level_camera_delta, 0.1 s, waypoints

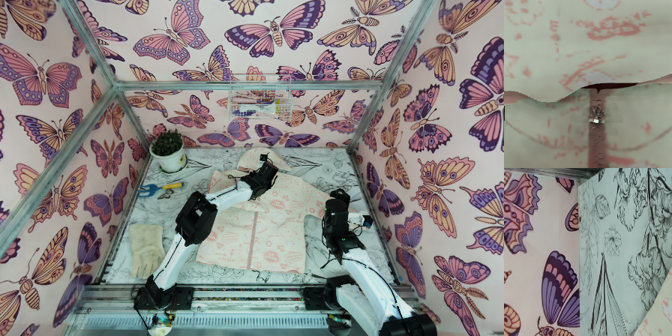R 332 729 407, 43 38 82, 0 91 -42, 94. L 39 822 600, 7 63 77, 99 6 -14, 34. Camera 909, 0 79 62, 100 0 0

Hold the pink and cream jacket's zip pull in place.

R500503499497499498501 L501515510495497496499
